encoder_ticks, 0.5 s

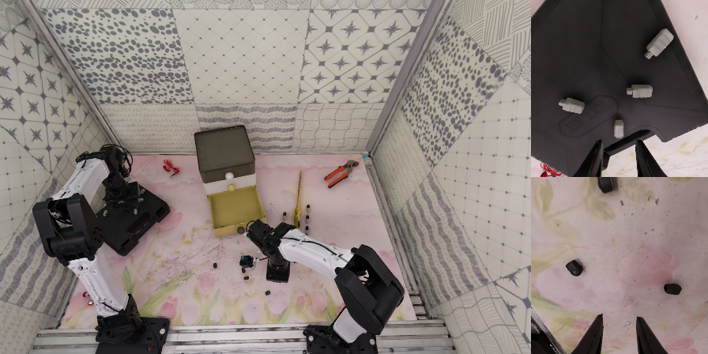R joints 48 92 57 -57 2 -38, 170 -119 58, -3 -5 -100, 100 -7 -2, 31. L joints 16 115 97 -71 -1 -6, 368 409 103, -1 0 -100, 38 -93 0, 31. Camera -91 -79 908, 61 2 -79, 4 -100 1
2598,3096,2697,1395,2067,1616,31,2226,3353,3148,1235,2037,1975,31

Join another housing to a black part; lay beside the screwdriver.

2738,3075,2620,1485,2062,1416,32,2226,3353,3148,1235,2037,1975,32
